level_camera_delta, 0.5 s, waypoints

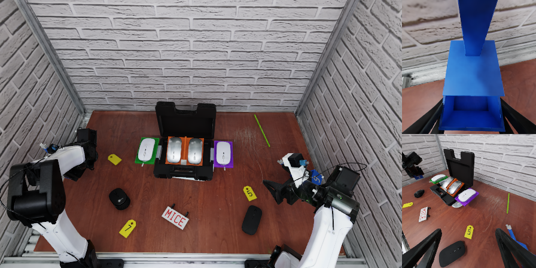R 252 638 355, -56 41 72, 79 1 61, 92. L -515 807 474, -69 71 15, 22 1 98, 71. Camera 881, 1 77 63, 100 -2 0

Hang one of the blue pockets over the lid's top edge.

R500500500500500500501 L658395548498565498490
